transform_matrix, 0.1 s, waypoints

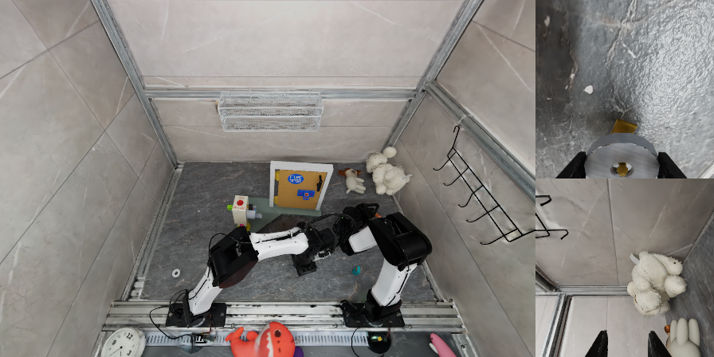R 354 -376 148, 51 -86 0, 0 0 -100, 32. L 161 -67 46, 1 -1 -100, -95 -30 -1, 52. Camera -120 63 901, 64 0 -77, 0 -100 0
right matrix: -0.861 -0.001 0.508 0.354 -0.508 0.000 -0.861 -0.376 0.001 -1.000 -0.001 0.148; gripper: 0.032
left matrix: 0.299 -0.954 0.010 0.161 -0.954 -0.299 -0.014 -0.067 0.016 -0.006 -1.000 0.046; gripper: 0.052

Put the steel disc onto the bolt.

right matrix: -0.863 0.000 0.505 0.353 -0.505 0.000 -0.863 -0.376 -0.001 -1.000 0.000 0.148; gripper: 0.030
left matrix: 0.308 -0.951 0.012 0.161 -0.951 -0.308 -0.012 -0.066 0.015 -0.008 -1.000 0.043; gripper: 0.011
